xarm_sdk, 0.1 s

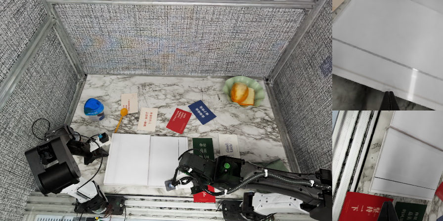R 83 -37 156, 16 40 -90, 91 29 29, 0. L 201 311 66, 12 -65 -75, -92 -35 15, 0. Camera -132 24 933, 56 2 -83, 4 -100 0
right.set_servo_cartesian([83.0, -37.5, 155.9, 161.9, -18.5, 113.6])
right.set_gripper_position(0)
left.set_servo_cartesian([201.4, 310.8, 65.8, 168.4, -40.1, -61.6])
left.set_gripper_position(0)

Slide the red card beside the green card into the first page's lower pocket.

right.set_servo_cartesian([61.4, -86.3, 138.9, 161.8, -7.9, 113.1])
left.set_servo_cartesian([197.1, 321.8, 59.5, 171.9, -36.9, -68.2])
